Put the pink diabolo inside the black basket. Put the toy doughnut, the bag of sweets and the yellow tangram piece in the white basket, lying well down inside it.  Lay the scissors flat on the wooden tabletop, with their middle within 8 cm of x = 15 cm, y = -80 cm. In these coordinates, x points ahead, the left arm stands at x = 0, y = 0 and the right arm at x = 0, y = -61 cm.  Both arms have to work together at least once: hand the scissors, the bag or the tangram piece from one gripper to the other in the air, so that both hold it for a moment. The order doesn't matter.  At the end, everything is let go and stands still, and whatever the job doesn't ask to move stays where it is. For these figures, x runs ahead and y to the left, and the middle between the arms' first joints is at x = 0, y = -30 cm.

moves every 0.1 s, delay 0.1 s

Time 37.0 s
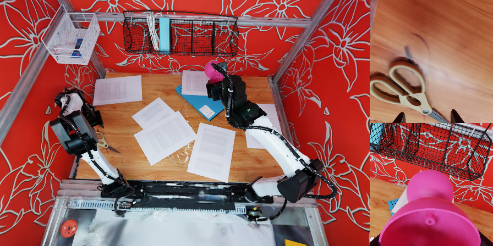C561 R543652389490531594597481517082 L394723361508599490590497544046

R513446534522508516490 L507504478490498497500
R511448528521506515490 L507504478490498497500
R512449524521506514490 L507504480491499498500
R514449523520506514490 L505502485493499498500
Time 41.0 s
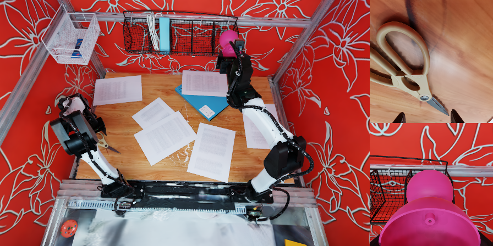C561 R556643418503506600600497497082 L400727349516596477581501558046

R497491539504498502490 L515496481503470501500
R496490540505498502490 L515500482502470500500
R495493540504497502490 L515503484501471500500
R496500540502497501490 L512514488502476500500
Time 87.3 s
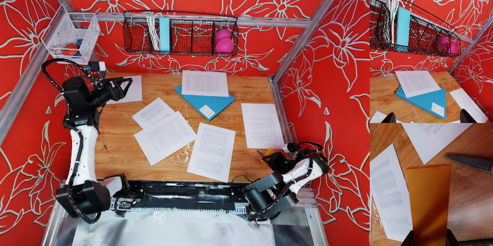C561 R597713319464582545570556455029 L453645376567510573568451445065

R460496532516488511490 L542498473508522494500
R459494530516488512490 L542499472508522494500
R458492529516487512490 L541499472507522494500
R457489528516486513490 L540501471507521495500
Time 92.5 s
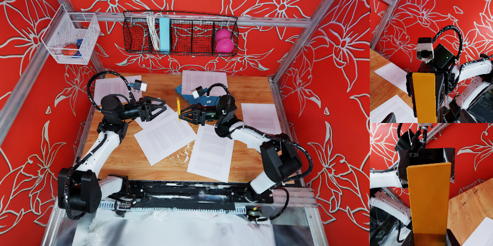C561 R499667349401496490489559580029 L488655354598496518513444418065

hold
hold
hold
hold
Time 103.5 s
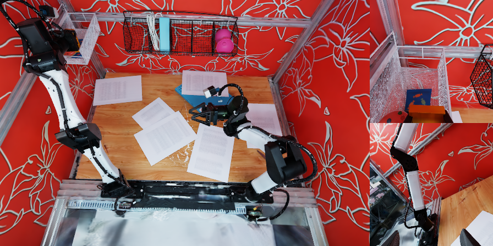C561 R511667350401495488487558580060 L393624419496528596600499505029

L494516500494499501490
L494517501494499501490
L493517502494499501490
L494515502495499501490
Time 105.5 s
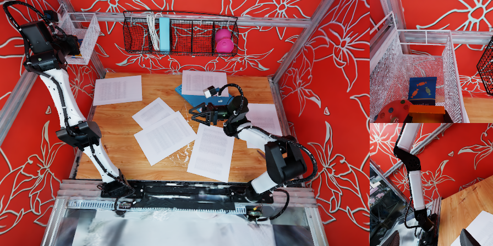C561 R511667350401495488488558580060 L391630420494536593600501506029

L501498499
L501498499
L501498498
L501498498
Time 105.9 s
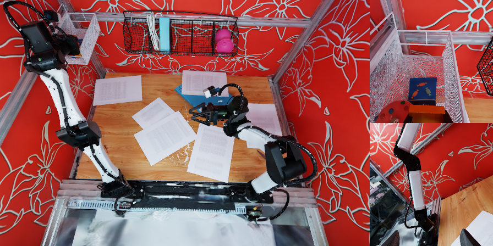C561 R511667350401495488488558580060 L391630420494535593600501506029

L501498498500500499517
L501498498500500499517
L501498498500500499514
L501498498
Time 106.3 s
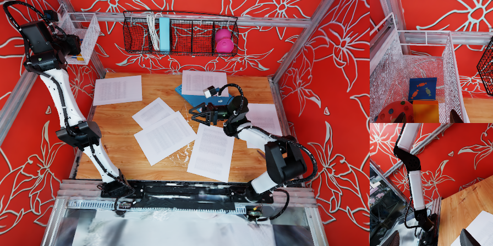C561 R511667350401495488488558580060 L391630420494535593600501506045

L501499498
L501498498
L501495495501500500500
L502491492502500500500
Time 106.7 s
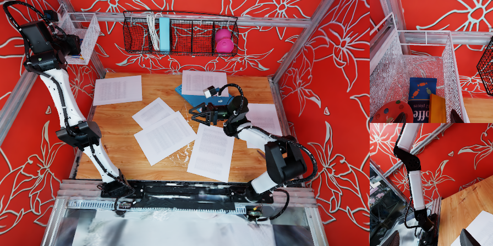C561 R511667350401495488488558580060 L391630420494536593600501506045

L507480478505500500500
L512468464509500501500
L515464459510500501500
L514461465512501503500
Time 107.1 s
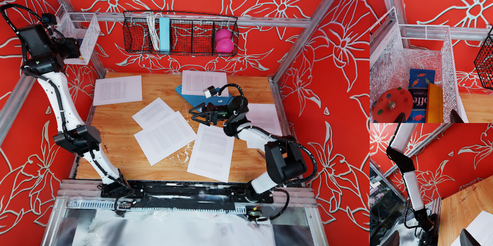C561 R511667350401495488488558580060 L393628410493537593600499508045

L512464477512502503500
L509478486509502502500
L506487492507501501500
L504491495506501501500
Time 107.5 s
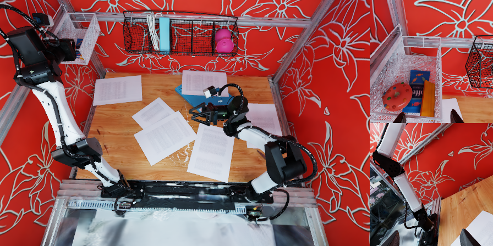C561 R511667350401495488488558580060 L396621402493530595600499507045

L504487495506501502500
L504484494507501503500
L505483493507501503500
L505484493507501502500
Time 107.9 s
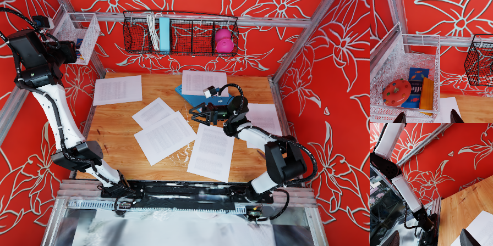C561 R511667350401495488488558580060 L397621400493529595600499508045

L505484494507502502500
L504486496506502502500
L503488498505501502500
L502490500505501502500
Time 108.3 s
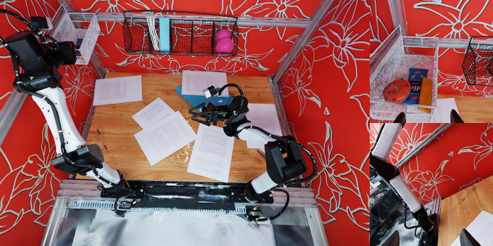C561 R511667350401495488488558580060 L398619397493527596600499507045

L502491501505501502500
L502491501505501502500
L502489502505501502500
L501489502505501502500
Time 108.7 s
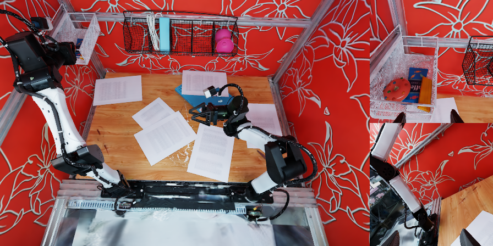C561 R511667350401495488488558580060 L398619397493527596600499507045

L502490501504501502500
L502493501503501502500
L502496500
hold
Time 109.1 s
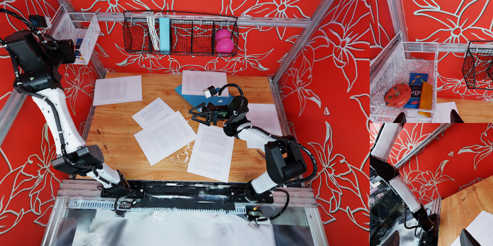C561 R511667350401495488488558580060 L398616397493523597600500507046

hold
L500502501
L500503501
L500502501
L500503501
L500502501
L500503501
L500502501
L500502501
L500502501
L499502501
L499502501
L499502501
L500502501
hold
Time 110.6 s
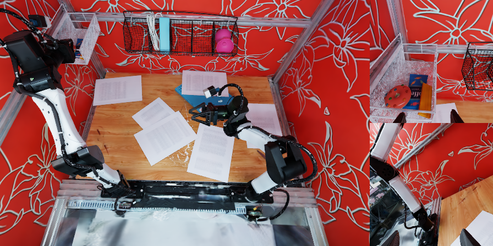C561 R511667350401495488488558580060 L398616397494523597600500507046

hold
hold
hold
hold
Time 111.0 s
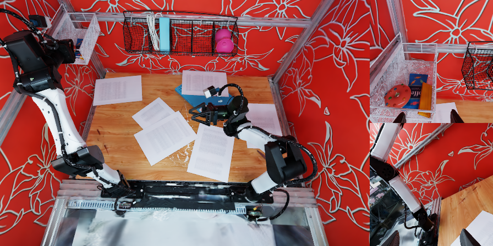C561 R511667350401495488488558580060 L398616397494523597600500506046

done
